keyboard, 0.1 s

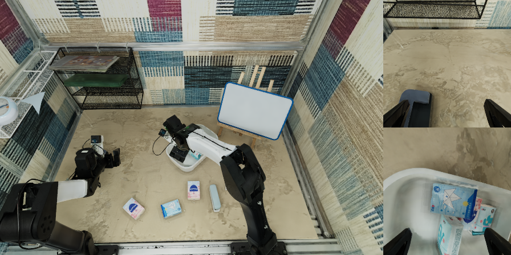R -39 798 522, -4 89 45, 47 -38 80, 92. L -382 795 498, -2 45 89, 100 1 1, 93. Camera 886, 0 78 62, 100 1 0

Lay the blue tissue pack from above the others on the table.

R> r1
